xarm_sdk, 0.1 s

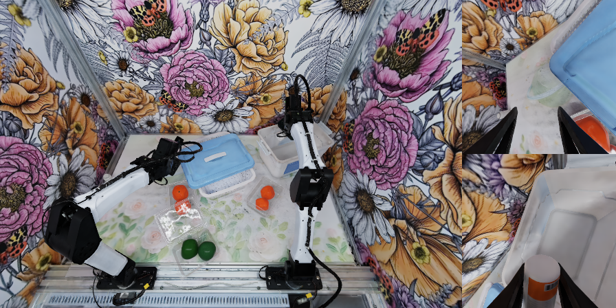R 563 -345 227, 60 -22 -77, -69 -64 -35, 44. L 412 204 189, 72 23 -66, -22 -83 -52, 60. Camera -123 -68 867, 64 -1 -76, 0 -100 1
right.set_servo_cartesian([563.4, -344.6, 227.2, -155.6, -32.0, -60.6])
right.set_gripper_position(394)
left.set_servo_cartesian([412.3, 204.3, 188.9, -141.8, -32.9, -37.9])
left.set_gripper_position(547)

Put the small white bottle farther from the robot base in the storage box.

right.set_servo_cartesian([563.6, -346.0, 160.6, -167.3, -28.2, -55.3])
right.set_gripper_position(289)
left.set_servo_cartesian([402.8, 295.7, 158.6, -143.5, -10.6, -46.7])
